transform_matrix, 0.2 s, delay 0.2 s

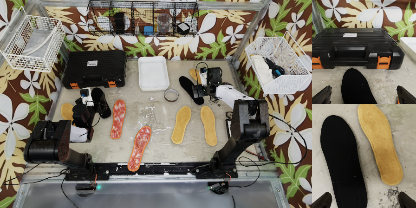R 429 -292 81, 58 -1 -82, 16 -98 13, 90. L 361 304 119, 98 -2 -17, -1 -100 5, 90. Camera -147 8 871, 52 -3 -85, -2 -100 2
right matrix: 0.800 0.161 0.579 0.429 0.206 -0.978 -0.013 -0.292 0.564 0.130 -0.815 0.081; gripper: 0.090
left matrix: 0.173 -0.008 0.985 0.361 0.049 -0.999 -0.017 0.304 0.984 0.052 -0.173 0.119; gripper: 0.090

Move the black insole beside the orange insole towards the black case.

right matrix: 0.915 0.330 0.233 0.438 0.338 -0.941 0.006 -0.272 0.222 0.074 -0.972 0.059
